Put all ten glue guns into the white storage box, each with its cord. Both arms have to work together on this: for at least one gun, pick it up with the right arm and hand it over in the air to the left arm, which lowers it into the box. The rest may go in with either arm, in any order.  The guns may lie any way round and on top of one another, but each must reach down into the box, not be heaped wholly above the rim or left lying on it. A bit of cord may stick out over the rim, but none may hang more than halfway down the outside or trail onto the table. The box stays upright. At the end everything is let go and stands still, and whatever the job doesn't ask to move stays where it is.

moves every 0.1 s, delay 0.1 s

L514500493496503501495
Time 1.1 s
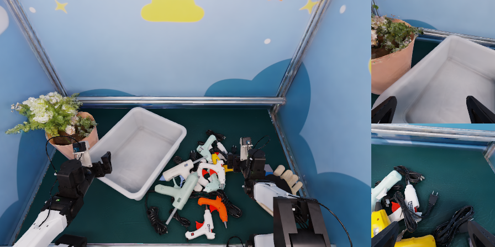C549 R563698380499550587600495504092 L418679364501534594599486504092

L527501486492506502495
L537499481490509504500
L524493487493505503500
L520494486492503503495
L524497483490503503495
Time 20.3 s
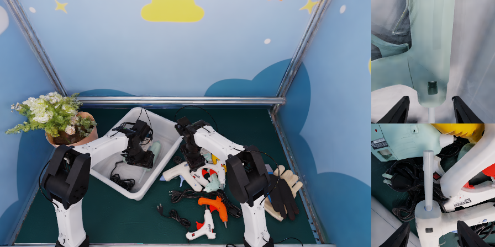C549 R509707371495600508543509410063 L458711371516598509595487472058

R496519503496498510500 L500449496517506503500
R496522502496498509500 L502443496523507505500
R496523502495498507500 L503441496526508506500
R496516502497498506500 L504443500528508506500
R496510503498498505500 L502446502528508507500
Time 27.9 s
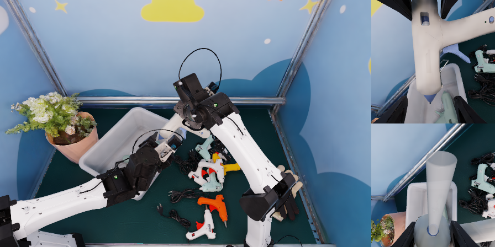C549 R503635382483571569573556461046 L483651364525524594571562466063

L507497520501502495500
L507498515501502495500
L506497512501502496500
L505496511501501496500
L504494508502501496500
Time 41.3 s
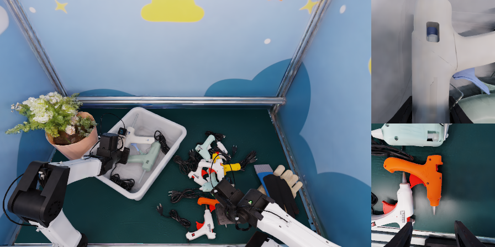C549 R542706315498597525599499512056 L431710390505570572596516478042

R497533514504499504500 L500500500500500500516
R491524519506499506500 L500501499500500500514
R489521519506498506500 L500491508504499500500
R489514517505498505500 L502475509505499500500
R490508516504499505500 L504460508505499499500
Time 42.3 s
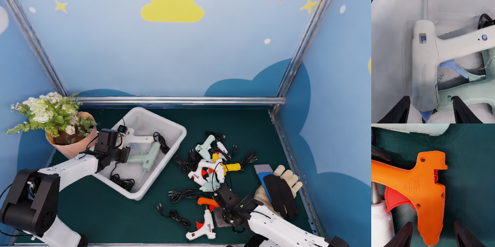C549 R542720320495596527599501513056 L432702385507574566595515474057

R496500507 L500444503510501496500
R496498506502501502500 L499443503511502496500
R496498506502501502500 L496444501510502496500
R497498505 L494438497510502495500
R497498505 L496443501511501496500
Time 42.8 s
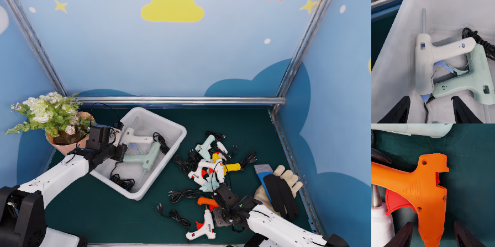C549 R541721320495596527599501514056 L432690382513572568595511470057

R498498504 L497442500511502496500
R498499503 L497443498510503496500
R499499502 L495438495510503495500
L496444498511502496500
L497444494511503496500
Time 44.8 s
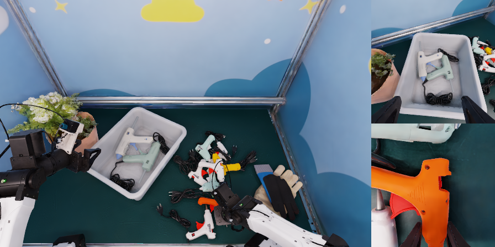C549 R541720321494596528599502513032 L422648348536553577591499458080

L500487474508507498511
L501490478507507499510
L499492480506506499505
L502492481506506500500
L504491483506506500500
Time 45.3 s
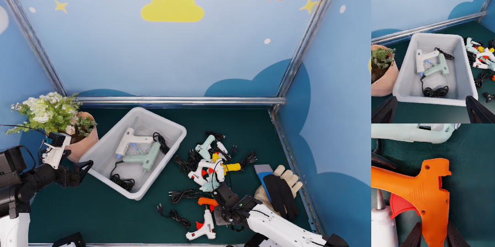C549 R541720321494596528599502513032 L420646339540549577589497455090

L504490486507505501500
L503489488507505501500
L502488489507504502500
L502488490507504502500
L502487490507504502500
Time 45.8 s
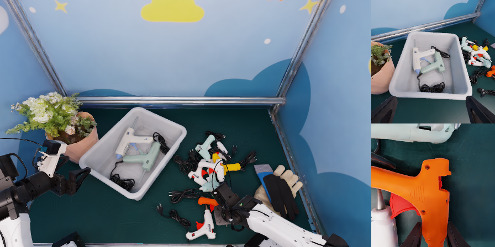C549 R541720321494596527599502513032 L420647334543548576588495453090

L503486493507503502500
L503486496507503503500
L503487499506503503500
L501487500506502503500
L500486501506501503500
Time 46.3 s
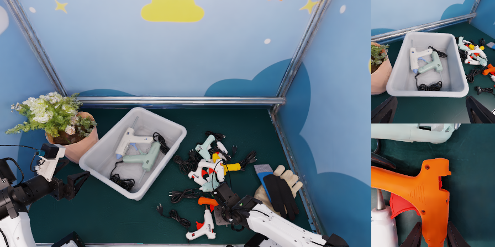C549 R541720321494596527599502513032 L421647332546547576587495451090

L499487501506500503500
L500489501505500503500
L499493501504500502500
L499495501503500502500
L499497501
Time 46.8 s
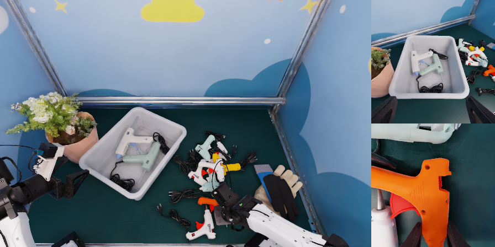C549 R541720321494596528599502513032 L421644332545544577587498450090

L500498501
hold
hold
hold
hold
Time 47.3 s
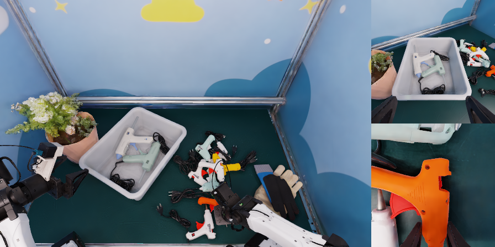C549 R541720321494596528599502513032 L420644333545543578587501450090

hold
R500477500
R499453500
R497433502501496501490
R498430499501492500490
R500436496500488498490
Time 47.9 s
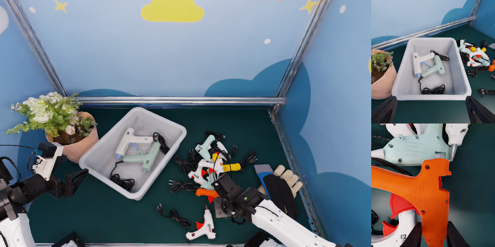C549 R537700326489593534599506516032 L420643333545543578587500450090

R500441494499485497490
R498441495499483497490
R496441497499481497490
R492441499499480497490
R490442500499480497490
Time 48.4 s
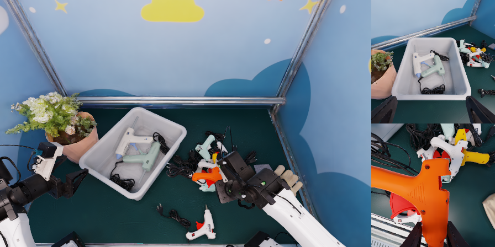C549 R534671330482590538594505534032 L420644333544543578587500451090

R481449507500480498490
R473455514500480499490
R469474518500482499490
R467487519499484499490
R467495519500485500490
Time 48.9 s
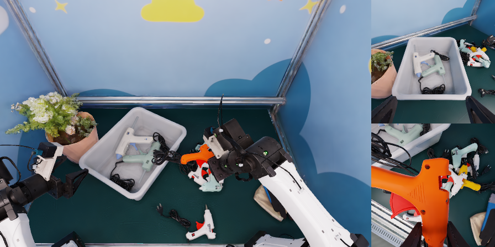C549 R523653339475589538585502552032 L420644333544543578587500451090

R474496513500488501490
R471497515502488503490
R467498518503488503490
R460498524504487504490
R466499520503489504490
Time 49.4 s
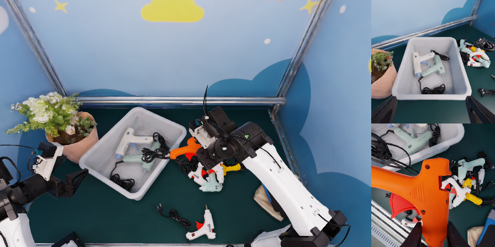C549 R514653348472589535578500562032 L420644333544544578587500451090

R466499520503489505490
R464497521504488505490
R458496526505487505490
R464498520504489504490
R464500519503488504490
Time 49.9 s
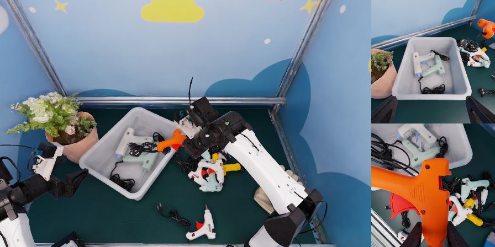C549 R502654358467588535571499571032 L420644333544544578587500451090

R464499520503488505490
R458497525504486505490
R465499518503489505490
R465504517502488504490
R464507517502487504490
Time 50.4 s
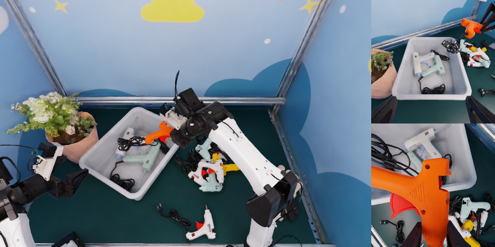C549 R492655367462586534563497578032 L420644333544544578587500451090

R458508522503486505490
R465508515502488504490
R467515513501490503490
R467518512500492503490
R463522515500493503490
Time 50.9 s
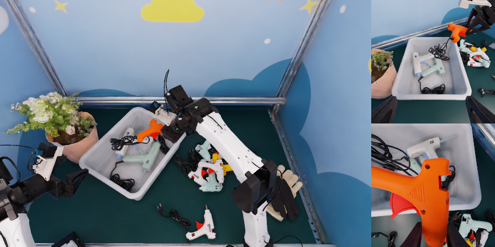C549 R483660375458585532555496583032 L420644333544544578587500451090

R469519511499494503490
R472524509498495502490
R474527507498496502490
R472531508498497502490
R475526505498497502490
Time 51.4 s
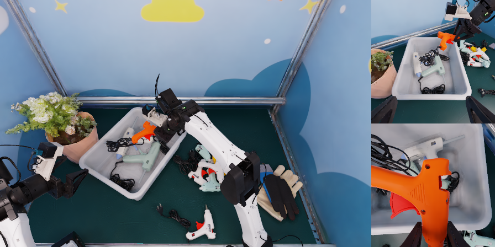C549 R476670382458586530552496585032 L420644333544544578587500451090

R477531505497497502490
R478534505497498501490
R476539507497498501490
R479535503497498501490
R480539502496498500490
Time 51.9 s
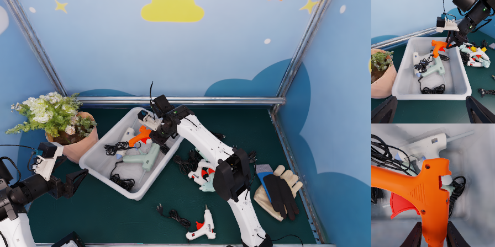C549 R469684386460588527551497586032 L420644333544544578587500451090

R481539502496499501490
R481543503496499500490
R483540501496499500490
R487538497496499500490
R489532495497499501490
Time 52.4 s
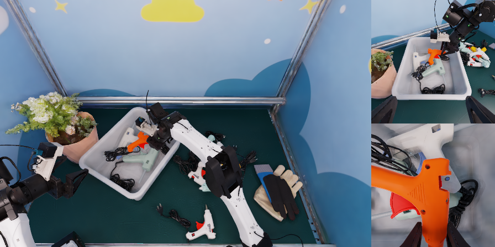C549 R466696389461589525550498586032 L420644333544544578587500451090

R491529495497499501490
R492527495497499501490
R492525495497499501490
R493525494497499500490
R493525493496499500490
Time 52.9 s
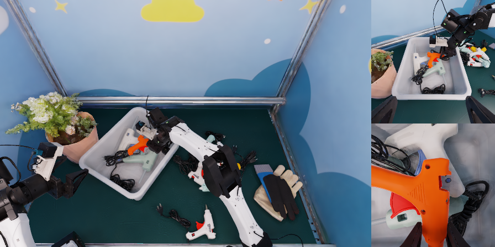C549 R465701389461589525550498586032 L420644333544544578587500451090

R494525492496499500490
R494525491496499500490
R495524491496499500490
R495521491496499500490
R495518492496499500490
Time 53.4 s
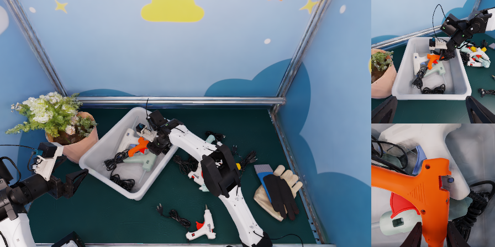C549 R465705389461589524550498586032 L420644333544544578587500451090

R495516492496500500490
R495515491496499500490
R495514491496499500490
R495514491496500500490
R495513492496500500490
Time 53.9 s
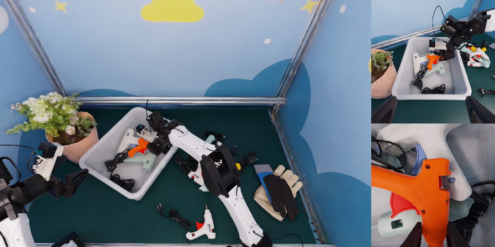C549 R465706389461589524550499586032 L420644333544544578587500451090

R496511493497500500490
R496508495
R497504497
R498500499
hold
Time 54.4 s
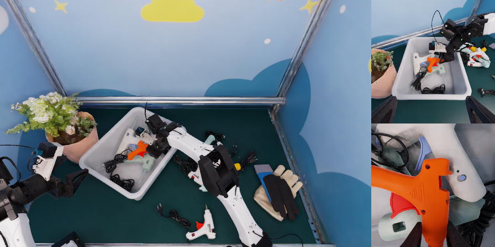C549 R464710387461590522550501586032 L420644333544544578587500451090

hold
hold
hold
hold
hold
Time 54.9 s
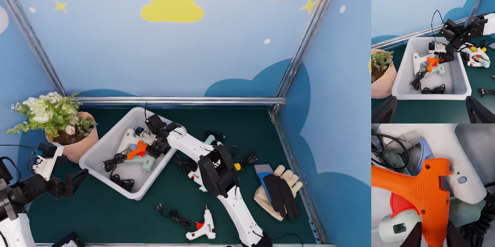C549 R463709388460589522550501586032 L420644333544544578587500451090

hold
R501500499500499499516
R501500499500499499516
R501500499500500499514
hold
R502499501
R503499502
